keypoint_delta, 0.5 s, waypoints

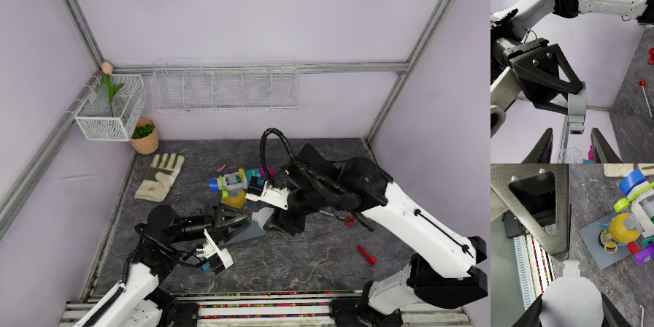R 60 536 271, -56 82 9, 22 4 97, 54. L 0 544 270, 99 -10 14, 11 99 -8, 36. Camera 878, 0 77 63, 100 0 0

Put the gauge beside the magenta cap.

R499499499511504542493500462 L515503503498504508497495509
